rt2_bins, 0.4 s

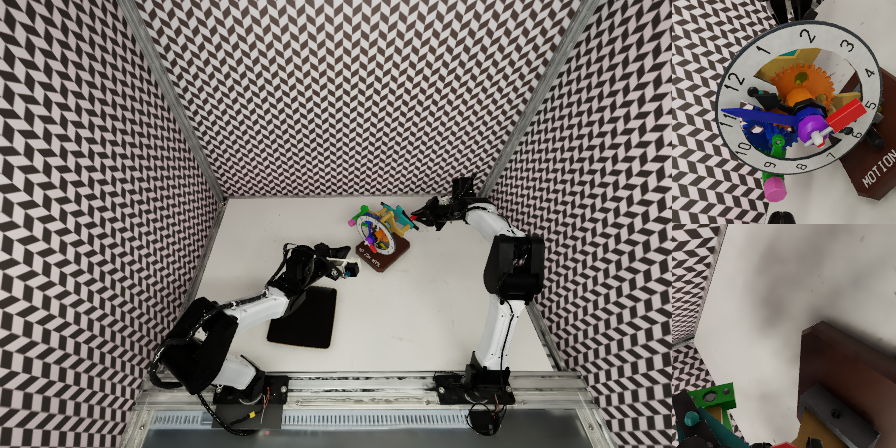R 516 -215 133, 44 63 -64, -46 -45 -76, 16. L 339 38 191, 67 -72 -19, -48 -22 -85, 0. Camera -120 56 881, 63 1 -78, 0 -100 -2

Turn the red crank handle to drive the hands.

0 128 128 128 128 128 128 255 128 128 128 128 128 128 255
